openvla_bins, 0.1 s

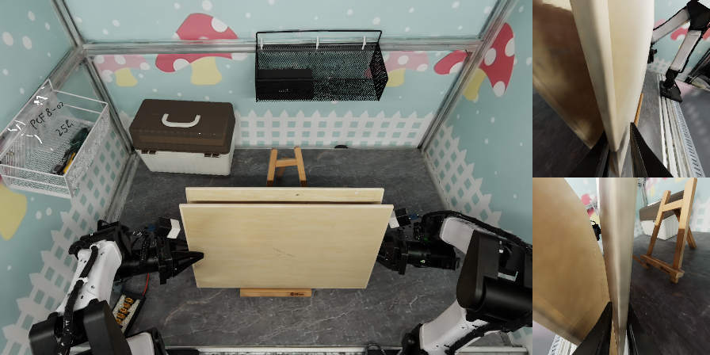R 250 175 778, -97 -7 24, 25 -43 87, 18. L -165 177 734, 92 -8 38, 35 59 -73, 23. Camera 880, 0 -64 -77

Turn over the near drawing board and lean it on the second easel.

128 128 128 128 128 128 48 117 128 127 128 119 125 75
